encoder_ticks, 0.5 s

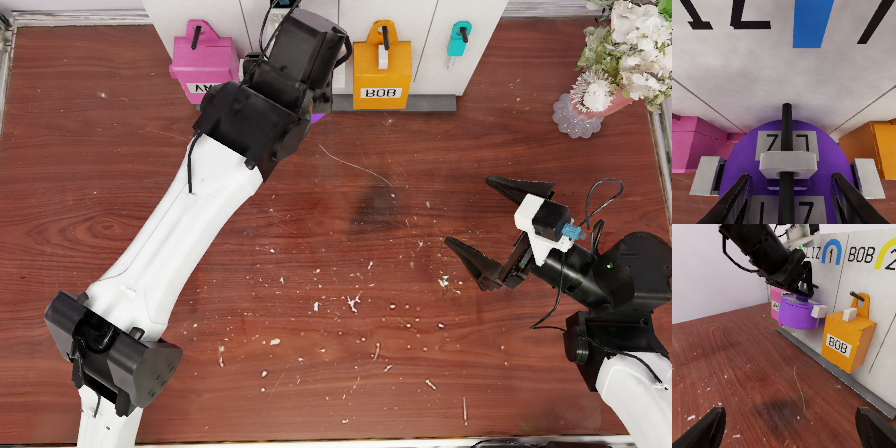R joints -1 75 28 37 -57 -8, 334 -181 202, 58 80 -10, 81 -59 -1, 89. L joints -32 131 133 -49 -23 -23, 537 46 208, 72 0 -69, -1 -100 0, 55. Camera 159 2 859, 24 -1 -97, -2 -100 1
2035,2901,2366,2471,1399,1955,89,1684,3542,3561,1485,1789,1788,55

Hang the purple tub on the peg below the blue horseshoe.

2035,2901,2366,2471,1399,1955,90,1671,3504,3541,1460,1781,1778,56
